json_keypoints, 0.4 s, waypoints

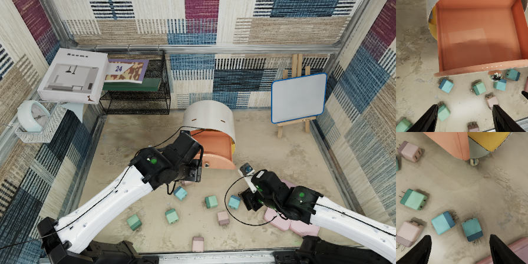R 219 -123 134, 58 28 -77, 54 -84 10, 73. L 247 96 249, 50 -22 -84, -22 -97 13, 66. Camera -117 74 885, 63 -2 -77, -3 -100 0
{"right": {"points": [150.0, -156.8, 226.5, 194.1, -84.3, 129.7, 244.4, -162.1, 139.2]}, "left": {"points": [187.3, 122.5, 349.8, 237.7, 53.9, 254.8, 257.0, 137.3, 244.0]}}

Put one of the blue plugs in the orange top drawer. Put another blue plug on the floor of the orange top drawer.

{"right": {"points": [156.3, -189.1, 210.8, 174.9, -110.1, 110.8, 240.2, -177.0, 113.8]}, "left": {"points": [153.6, 121.0, 323.5, 228.3, 69.4, 233.8, 222.0, 155.2, 221.4]}}
